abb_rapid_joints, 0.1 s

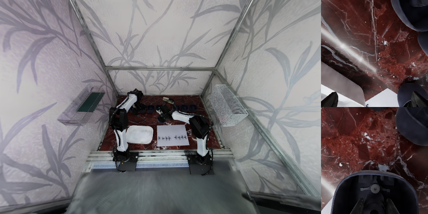R joints 41 116 78 -24 -1 -3, 361 16 59, 36 33 -87, 69 -72 1, 25. L joints -9 114 100 -77 6 -60, 369 219 132, -3 -12 -99, 76 -65 5, 91. Camera -140 32 867, 63 0 -78, 3 -100 2
T_ROB_R: MoveAbsJ [40.5,115.6,78.3,-23.9,-0.9,-2.9], vmax, fine, tool0;
T_ROB_R: g_MoveTo 25.1;
T_ROB_L: MoveAbsJ [-9.5,114.1,100.1,-76.7,6.4,-59.8], vmax, fine, tool0;
T_ROB_L: g_MoveTo 90.5;

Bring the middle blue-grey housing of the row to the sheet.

T_ROB_R: MoveAbsJ [40.9,116.1,77.1,-22.2,-1.5,-2.9], vmax, fine, tool0;
T_ROB_R: g_MoveTo 18.3;
T_ROB_L: MoveAbsJ [-9.6,115.2,99.9,-79.3,6.7,-60.3], vmax, fine, tool0;
T_ROB_L: g_MoveTo 89.6;
